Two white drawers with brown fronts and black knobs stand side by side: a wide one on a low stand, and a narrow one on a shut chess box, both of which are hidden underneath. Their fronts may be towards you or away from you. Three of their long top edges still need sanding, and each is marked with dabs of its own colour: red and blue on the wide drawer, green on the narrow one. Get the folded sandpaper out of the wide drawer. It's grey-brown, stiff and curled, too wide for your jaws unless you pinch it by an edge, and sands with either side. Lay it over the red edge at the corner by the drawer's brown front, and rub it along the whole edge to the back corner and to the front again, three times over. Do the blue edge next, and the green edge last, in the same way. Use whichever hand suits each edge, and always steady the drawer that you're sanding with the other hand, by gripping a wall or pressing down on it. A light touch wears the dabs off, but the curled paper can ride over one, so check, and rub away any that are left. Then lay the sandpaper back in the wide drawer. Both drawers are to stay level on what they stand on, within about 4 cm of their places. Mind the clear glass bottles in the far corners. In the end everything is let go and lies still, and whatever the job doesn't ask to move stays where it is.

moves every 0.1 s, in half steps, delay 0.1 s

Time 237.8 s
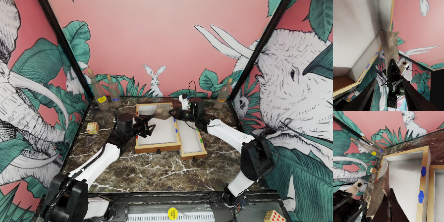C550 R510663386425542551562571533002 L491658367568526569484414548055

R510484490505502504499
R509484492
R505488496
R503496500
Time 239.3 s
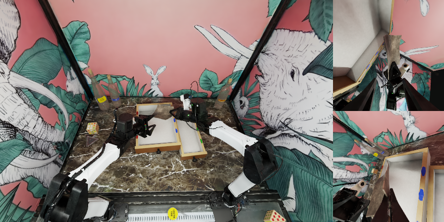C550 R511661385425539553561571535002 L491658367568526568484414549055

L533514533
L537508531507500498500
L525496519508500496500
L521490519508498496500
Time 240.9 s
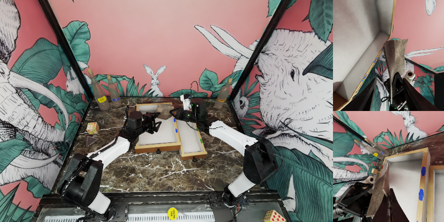C550 R511661385425539553561571535002 L499664377567525570484413547055

L509494502
L507496500
L504498501
hold
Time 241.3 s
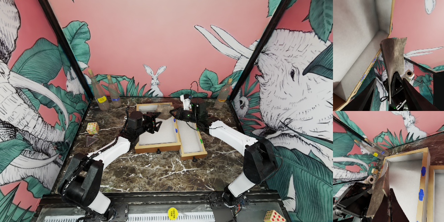C550 R511661385425539553561571534002 L499663377567524570483413546055

hold
hold
L501504498500500500473
L502506497500500500473
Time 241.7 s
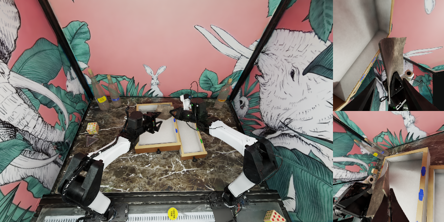C550 R511661385425539553561571534002 L500663377567523570483413546049

L501506496500500500460
L500506497499500502471
L497508498499500502489
L497508498
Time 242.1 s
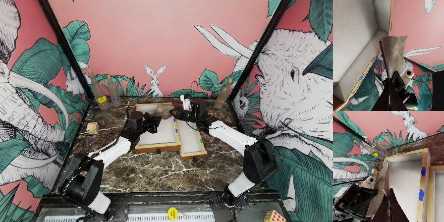C550 R511661385425539553561571535002 L500663377568523570483413545000

L497508498
L497508498
L497508498
L497508498
R501502498500500497534 L497506498
R501502498500500497534 L498508496
R501502498500500497522 L500506497
hold
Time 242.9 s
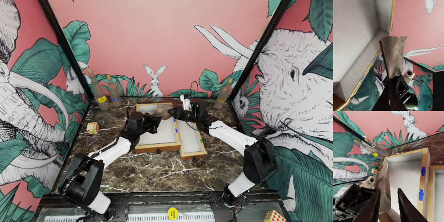C550 R511661385425539553562571534034 L500664376568523570483413546000

hold
hold
R509492494
R518486489
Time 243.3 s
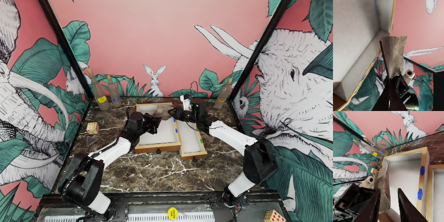C550 R511662385425540553562570534034 L500664376568524570483413546000

R535482477499502492505 L489498492
R554478466498504483505 L476498485
R557482468499508469505 L460498470
R552496474497510460500 L443486462504502501500
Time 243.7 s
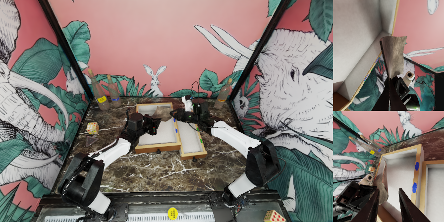C550 R515662382428546552567567532039 L499667375567526570484413547000

R538514486495512451500 L437476454512508501500
R530522493494512448500 L440478450514514505500
R518528496493512447505 L446490446514518508500
R514544501490512444505 L450494444514520511500
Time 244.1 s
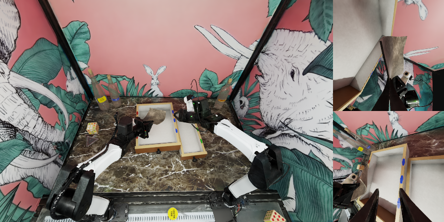C550 R521663380443561555581552527042 L487665370566523571485411543000

R512552504489514442505 L452500441514522511500
R509548504489516442500 L453500439516524512500
R509540504491516443500 L453502439516526512500
R508534506494518442500 L453502437516526512500
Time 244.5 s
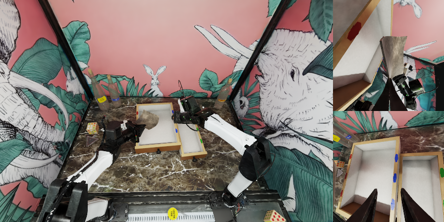C550 R519671381465577553594529521047 L477665363569522569493407537000

R513536502493516450500 L451506433516528512500
R516540499494516455500 L451508425518528513500
R521544496496512469500 L452514424515530514500
R518542499499510482500 L455516421513530512500
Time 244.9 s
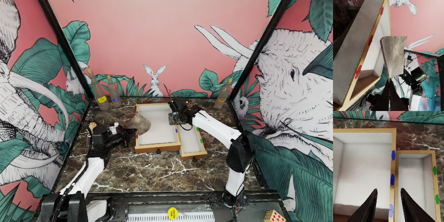C550 R518678382487585551599506516047 L466667355572521566502404528000

R514540498502508491500 L468524423510526507500
R510546500501508496500 L481532423505522504500
R503540502501506498500 L502526438501520498500
R498528506504506501500 L510514457500516497500
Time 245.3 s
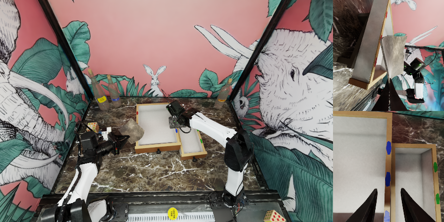C550 R521685381493586550599499515047 L458671346575522562510403523000

R495518506503506502500 L514514465496512495500
R498512503503506502500 L513520467494508495500
R498506503 L511524466489504494500
R499506502 L509520469489504494500
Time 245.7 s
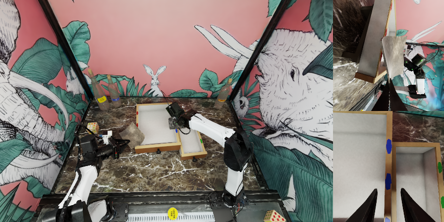C550 R520687382493586551599500514047 L459674342577523559511403523000

R500504500 L508516473491502496500
R500506500 L507514478491502496500
R500506500 L505512481494502495500
R500504500 L503512482494502495500
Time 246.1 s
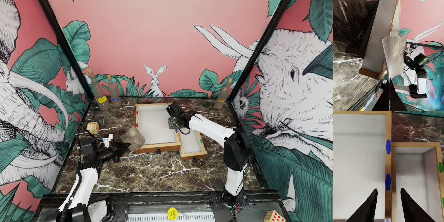C550 R520687382493586551599500513047 L460677340577524558510404526000

L505512481492502497500
L505510484494502495500
L505506484494500495500
L504504485495500496500
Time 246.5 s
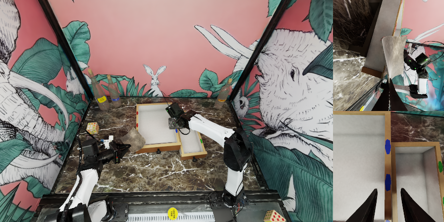C550 R520688382494585552599500512047 L460679338578525558510405528000

L503500490
L500498493
L500500493495500496500
L500500493495500496500
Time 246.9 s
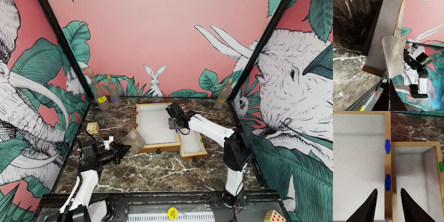C550 R520688382494585552599500512047 L460679338578525558510405528000

L502500494495500496500
L502500494
L502500494
L502500497
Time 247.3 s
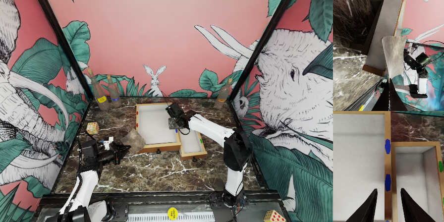C550 R520688382494585552599500512047 L460679337577525558509405529000

hold
hold
hold
R498500499500498500460 L501506498
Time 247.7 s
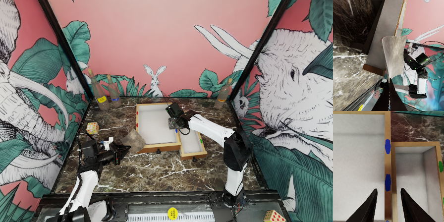C550 R520688382494585552599500512047 L460679337577526558509405530000

R497500498500498500460 L500512500
R497500498500500500481 L500516500
L498516503
L496514505
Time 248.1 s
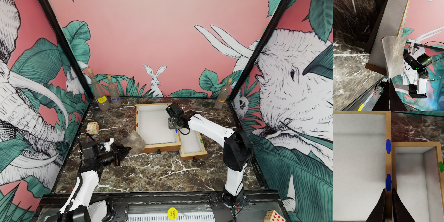C550 R520688382494585552599500512012 L461681336578526557508406532000

L495512506506502502500
R498500499500500500504 L493500522508500503500
L492490537508498506500
L489488564505496506500
